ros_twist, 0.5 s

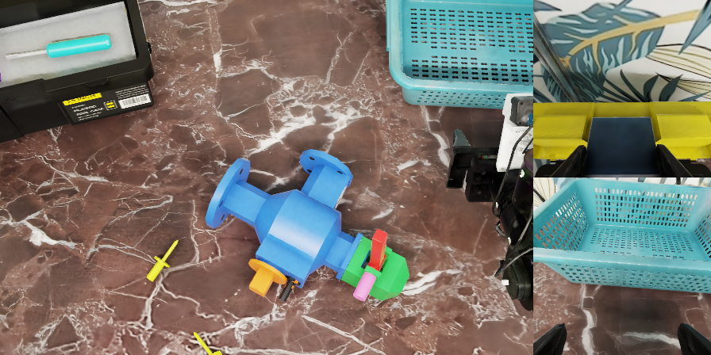R 402 -294 90, 91 -2 -42, -1 -100 3, 93. L 601 371 321, 85 23 -48, 26 -97 -1, 60. Camera 7 -2 857, 41 1 -91, 0 -100 -1

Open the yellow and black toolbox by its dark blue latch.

right_twist: {linear: {x: 0.000, y: 0.000, z: 0.000}, angular: {x: 0.00, y: 0.00, z: 0.00}}
right_gripper: {position: 0.093}
left_twist: {linear: {x: 0.000, y: 0.003, z: 0.000}, angular: {x: 0.01, y: -0.01, z: 0.01}}
left_gripper: {position: 0.056}
